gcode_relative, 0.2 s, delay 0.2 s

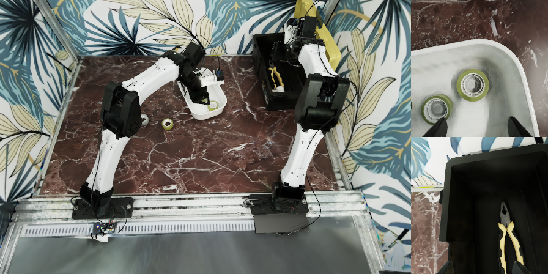R 568 -360 174, 70 14 -70, 4 -99 -16, 52. L 414 -60 92, 6 -47 -88, -99 -16 1, 57. Camera -174 -34 842, 47 -2 -88, -3 -100 1

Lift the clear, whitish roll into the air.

T1 G91 G1 X-13.6 Y9.3 Z12.5 A5.2 B0.4 C-0.7 S51.7
T2 G91 G1 X-4.5 Y15.2 Z7.5 A0.6 B0.2 C2.8 S56.9
